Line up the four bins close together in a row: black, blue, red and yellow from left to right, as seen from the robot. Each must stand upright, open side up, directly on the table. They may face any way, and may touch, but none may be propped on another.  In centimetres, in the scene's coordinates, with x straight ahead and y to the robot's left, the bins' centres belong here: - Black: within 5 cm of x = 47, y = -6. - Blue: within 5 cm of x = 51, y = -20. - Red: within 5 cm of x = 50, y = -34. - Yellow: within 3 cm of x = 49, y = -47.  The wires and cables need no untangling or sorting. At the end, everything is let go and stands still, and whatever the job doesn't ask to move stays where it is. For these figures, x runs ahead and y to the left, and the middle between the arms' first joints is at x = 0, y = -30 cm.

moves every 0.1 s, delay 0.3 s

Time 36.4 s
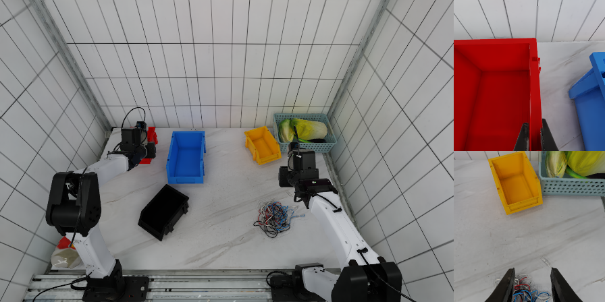C551 R556674367494568573600505504040 L416686412503563578600499497010

R500500501 L501494500
R499500502 L501489499
R497500505499498500500 L505474499
R496500508 L508459500
R497499508 L509458501503500500491
R495498509499497499500 L516453497504500500491
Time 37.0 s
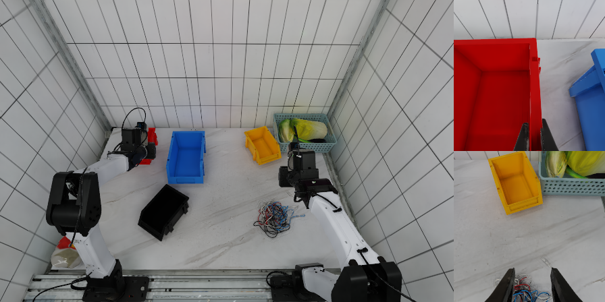C551 R556674367494569572600505504040 L416687412503564577600499497010

R495497511500497499500 L521452493
R493496513499496500500 L526447492
R492498514499496500500 L532449492503499500491
R490498515498495500500 L535455490503498499491
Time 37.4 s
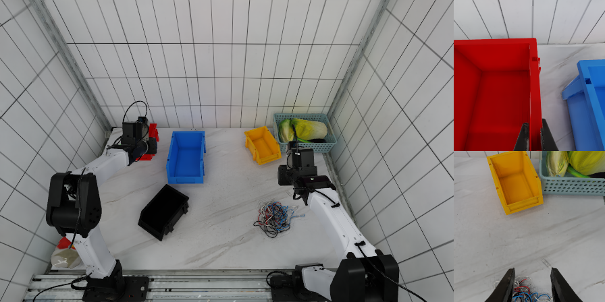C551 R556675369494570571600504504040 L419680413504565576600499496010

R489500515498494500500 L535465488502498500491
R487500516498494500500 L536475487502497500491
R487501517497493500500 L536479488502497500491
R486501518497493499500 L537482489503496500491
